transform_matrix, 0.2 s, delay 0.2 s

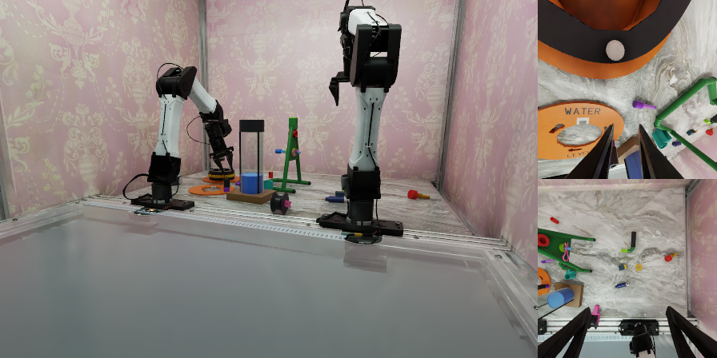R 258 -246 328, 42 0 -91, -1 -100 -1, 94. L 342 249 65, 7 -31 -95, 58 -76 29, 31. Camera -796 -343 273, 92 33 -19, 34 -94 0
right matrix: 0.907 -0.007 0.420 0.258 -0.010 -1.000 0.005 -0.246 0.420 -0.008 -0.907 0.328; gripper: 0.094
left matrix: 0.810 0.581 0.073 0.342 0.572 -0.759 -0.311 0.249 -0.126 0.294 -0.948 0.065; gripper: 0.031

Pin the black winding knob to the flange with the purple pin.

right matrix: 0.908 -0.007 0.419 0.258 -0.010 -1.000 0.004 -0.246 0.419 -0.008 -0.908 0.328
left matrix: 0.979 -0.135 0.155 0.347 -0.059 -0.908 -0.416 0.251 0.197 0.398 -0.896 0.071; gripper: 0.032
